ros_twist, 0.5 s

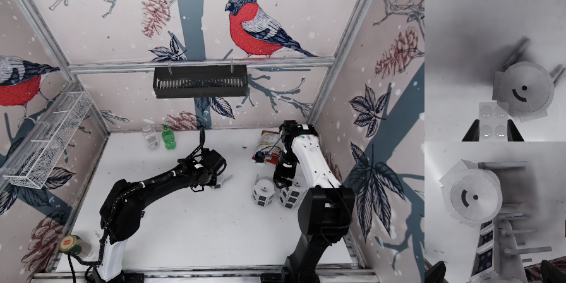R 337 -310 176, -1 1 -100, 93 -37 -1, 94. L 382 -7 100, 51 -1 -86, -6 -100 -2, 27. Camera -97 -62 895, 65 2 -76, 0 -100 -3

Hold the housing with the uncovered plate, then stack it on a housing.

right_twist: {linear: {x: 0.032, y: 0.104, z: -0.024}, angular: {x: 0.02, y: -0.03, z: -0.10}}
right_gripper: {position: 0.095}
left_twist: {linear: {x: -0.021, y: 0.040, z: 0.031}, angular: {x: 0.01, y: 0.00, z: -0.32}}
left_gripper: {position: 0.023}
